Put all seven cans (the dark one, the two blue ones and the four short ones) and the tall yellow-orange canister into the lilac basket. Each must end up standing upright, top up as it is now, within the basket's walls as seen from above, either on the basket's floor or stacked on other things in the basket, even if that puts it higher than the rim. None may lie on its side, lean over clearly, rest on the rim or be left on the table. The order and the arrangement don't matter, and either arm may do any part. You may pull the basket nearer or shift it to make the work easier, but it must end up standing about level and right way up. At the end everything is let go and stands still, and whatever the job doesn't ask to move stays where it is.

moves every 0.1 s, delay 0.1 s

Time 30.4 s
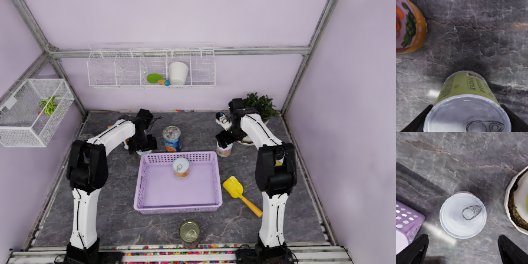C550 R533698398484595527584499555088 L434713393496599517597499526074

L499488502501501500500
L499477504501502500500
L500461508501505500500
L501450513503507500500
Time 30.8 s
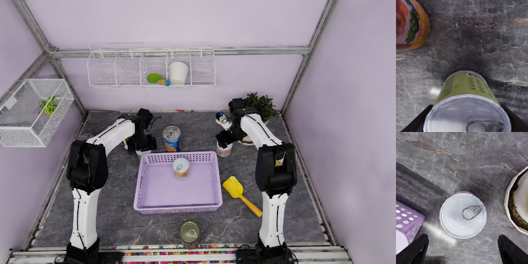C550 R533698398484595527584499555088 L434708392496599515597501524074

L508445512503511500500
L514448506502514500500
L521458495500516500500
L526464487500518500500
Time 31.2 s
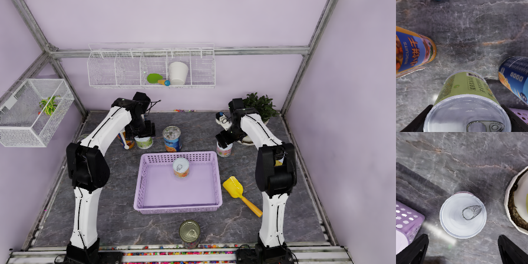C550 R533698398484595527584499555088 L435691398498597523599499516074

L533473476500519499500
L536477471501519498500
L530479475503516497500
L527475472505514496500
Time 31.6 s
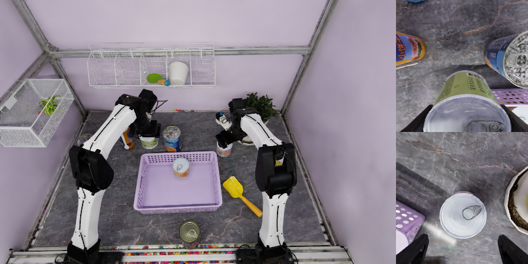C550 R533698398484595527584499555088 L444686392500598520600501498074

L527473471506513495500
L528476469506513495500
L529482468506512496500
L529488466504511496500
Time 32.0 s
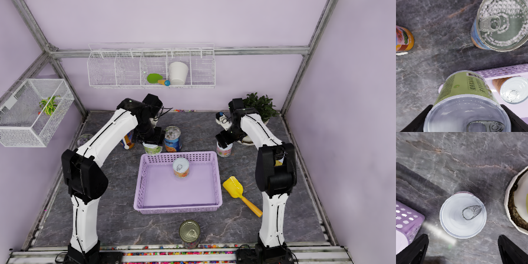C550 R533698398484595527584499555088 L450682380502598519599501485074

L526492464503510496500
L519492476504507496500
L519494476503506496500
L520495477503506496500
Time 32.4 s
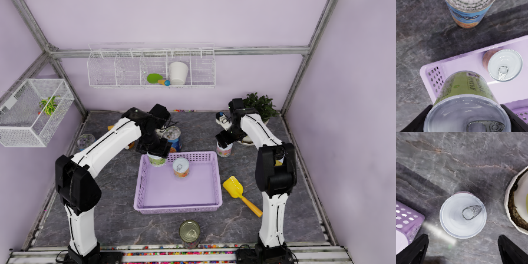C550 R533698398484595527584499555088 L456683368503599516597502475074

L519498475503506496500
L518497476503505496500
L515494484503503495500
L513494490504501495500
